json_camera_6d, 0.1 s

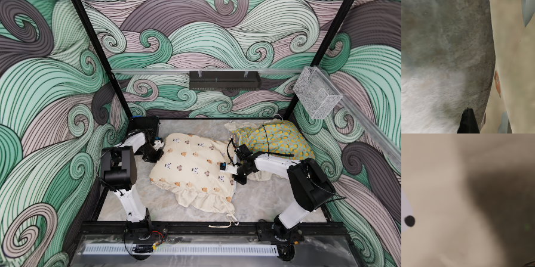R 178 250 898, -32 58 75, 25 -71 66, 0. L -235 163 933, 25 62 74, 95 -1 -32, 0. Camera 866, -1 -66 -75
{"right": {"position": [0.178, 0.250, 0.898], "rotation": [-0.912, -0.402, -0.085, 0.251, -0.710, 0.659], "gripper": 0.000}, "left": {"position": [-0.235, 0.163, 0.933], "rotation": [0.192, -0.785, 0.588, 0.948, -0.007, -0.319], "gripper": 0.000}}

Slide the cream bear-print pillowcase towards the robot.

{"right": {"position": [0.159, 0.259, 0.873], "rotation": [-0.890, -0.411, -0.196, 0.197, -0.736, 0.648], "gripper": 0.000}, "left": {"position": [-0.227, 0.188, 0.895], "rotation": [0.173, -0.774, 0.609, 0.945, -0.044, -0.324], "gripper": 0.000}}
